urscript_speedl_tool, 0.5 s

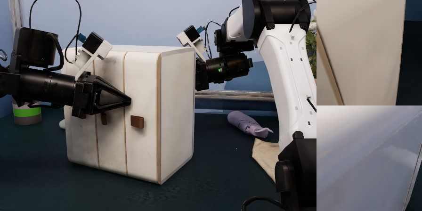R 23 130 792, -98 18 -6, -6 -1 100, 0. L -66 142 613, 98 20 8, 7 5 -100, 0. Camera 314, 0 24 97, 100 0 0

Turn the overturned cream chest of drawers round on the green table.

speedl(in_tool([-0.003, 0.003, -0.001, 0.00, -0.02, -0.01]), a=5) # right
rq_move(255) # right
speedl(in_tool([-0.010, 0.005, -0.001, -0.03, -0.02, -0.02]), a=5) # left
rq_move(255) # left
